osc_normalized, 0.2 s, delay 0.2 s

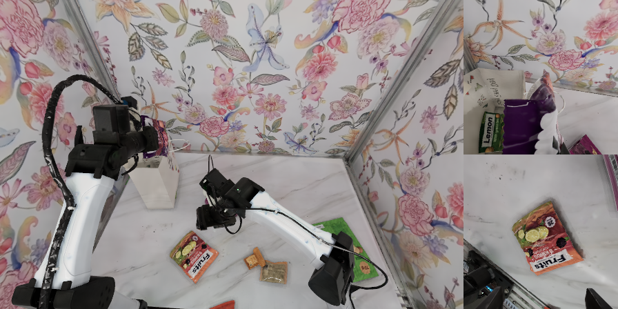R 257 112 187, 4 45 -89, 38 -83 -40, 67. L 428 294 413, 87 -2 -50, 7 -98 17, 31. Camera -44 23 834, 69 3 -72, 5 -100 0

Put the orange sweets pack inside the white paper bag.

[-0.044, 0.067, -0.104, -0.066, -0.066, 0.115, -0.42, 0.048, 0.095, 0.017, 0.049, 0.019, 0.004, 0.40]
